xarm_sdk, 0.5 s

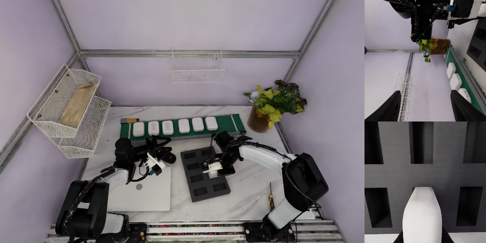R 246 -121 62, -3 21 -98, 98 21 1, 27. L 297 114 227, 30 -95 -1, -1 0 -100, 64. Camera -119 70 887, 64 -2 -77, -2 -100 1
right.set_servo_cartesian([246.5, -121.3, 62.0, 179.4, -12.2, 102.0])
right.set_gripper_position(248)
left.set_servo_cartesian([296.6, 114.2, 226.6, -90.4, -0.5, -162.3])
left.set_gripper_position(583)

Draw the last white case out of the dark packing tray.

right.set_servo_cartesian([246.6, -118.9, 134.5, 178.6, -12.5, 103.0])
right.set_gripper_position(109)
left.set_servo_cartesian([296.5, 114.2, 226.5, -90.5, -0.5, -162.2])
left.set_gripper_position(593)
